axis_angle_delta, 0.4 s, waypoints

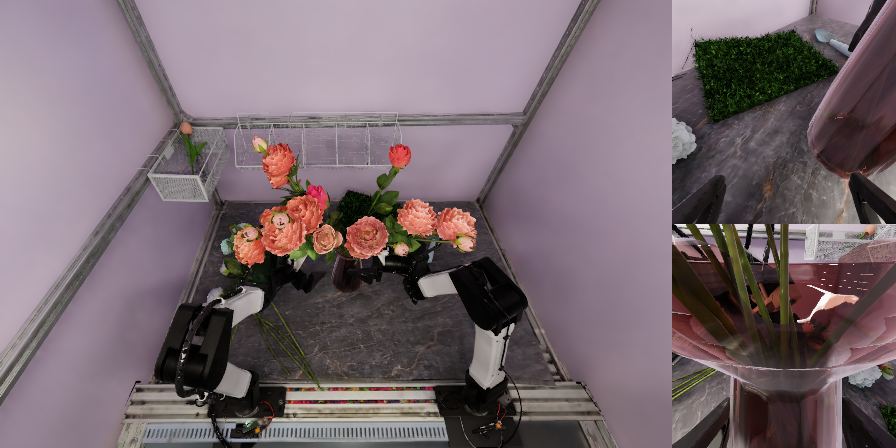R 343 15 162, 10 100 1, 99 -10 1, 77. L 361 139 113, 57 -70 -43, -77 -64 2, 92. Camera -121 60 878, 65 0 -76, 0 -100 -1

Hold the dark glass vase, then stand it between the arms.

right position: 0.1 0.2 -1.8; rotation: -0.15 0.26 0.95 6.7; gripper: 3.5
left position: -1.8 -3.1 1.7; rotation: -0.61 -0.29 -0.74 20.2; gripper: 9.3
